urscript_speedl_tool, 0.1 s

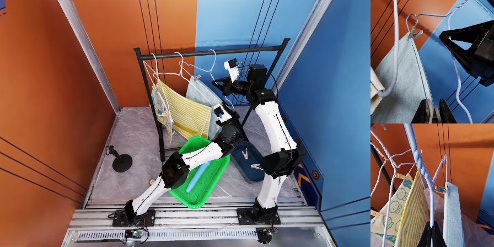R 140 431 616, -82 17 54, 56 18 81, 3. L 178 516 548, -24 -21 95, 78 -62 6, 18. Camera 877, 0 77 64, 100 0 0

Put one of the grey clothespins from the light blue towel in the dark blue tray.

speedl(in_tool([0.003, 0.002, 0.002, 0.00, 0.00, 0.00]), a=5) # right
rq_move(255) # right
speedl(in_tool([-0.002, -0.004, 0.006, -0.01, 0.00, 0.03]), a=5) # left
rq_move(243) # left
